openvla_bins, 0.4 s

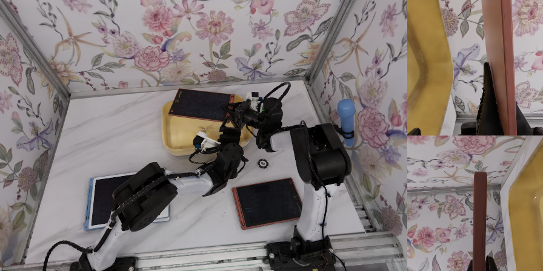R 76 -106 888, -84 -41 37, 5 62 78, 5. L 84 -30 857, 4 -79 61, 6 -60 -80, 83. Camera 847, -2 -55 -84

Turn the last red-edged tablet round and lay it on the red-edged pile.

129 128 128 127 129 128 0 128 122 133 127 128 127 227
